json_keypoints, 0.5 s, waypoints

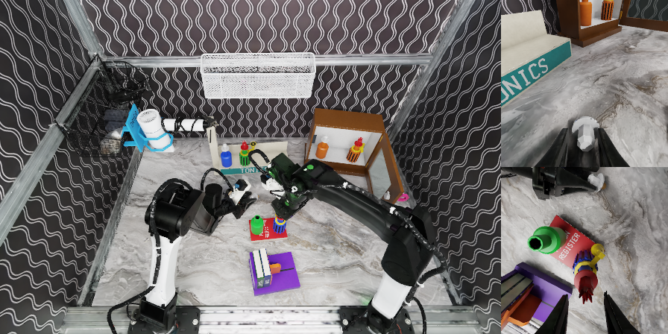R 285 -48 154, 17 14 -98, 67 -74 1, 36. L 415 57 24, 52 -79 -31, -84 -55 0, 31. Camera -122 51 888, 62 1 -78, 0 -100 -1
{"right": {"points": [265.6, -64.8, 270.7, 266.8, -27.0, 153.4, 304.1, -68.5, 153.7]}, "left": {"points": [352.8, 151.9, 61.9, 394.0, 42.6, 24.4, 436.5, 70.5, 24.4]}}

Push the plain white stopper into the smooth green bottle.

{"right": {"points": [260.8, -68.9, 299.9, 264.5, -28.7, 183.4, 302.0, -70.4, 183.7]}, "left": {"points": [352.8, 151.9, 61.9, 393.9, 42.6, 24.4, 436.6, 70.6, 24.4]}}
